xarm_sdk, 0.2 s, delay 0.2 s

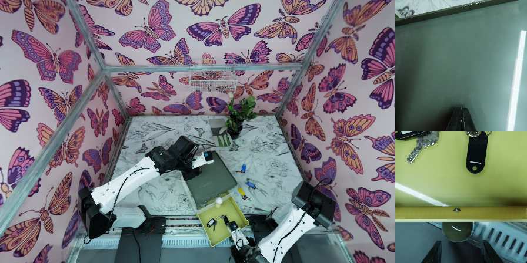R -89 -120 38, 34 17 -93, 44 -90 0, 43. L 176 38 223, 13 -58 -81, -98 -21 -1, 0. Camera -153 47 902, 64 0 -77, -1 -100 -1
right.set_servo_cartesian([-88.6, -119.6, 38.2, -179.8, -22.1, 26.0])
right.set_gripper_position(395)
left.set_servo_cartesian([176.2, 38.4, 222.6, -179.5, -36.1, -78.0])
left.set_gripper_position(0)

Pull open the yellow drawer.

right.set_servo_cartesian([-82.9, -119.8, 44.3, -180.4, -23.6, 27.7])
right.set_gripper_position(407)
left.set_servo_cartesian([174.6, 41.3, 218.7, -180.0, -35.0, -77.6])
